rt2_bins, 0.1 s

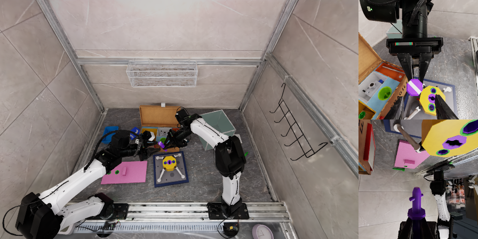R 273 19 195, -33 76 -56, -92 -40 0, 9. L 249 60 242, 36 -85 -38, -92 -40 0, 40. Camera -131 -48 905, 65 -1 -76, 0 -100 1

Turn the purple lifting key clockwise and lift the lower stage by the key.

0 128 128 128 128 128 128 255 129 127 127 128 128 128 148
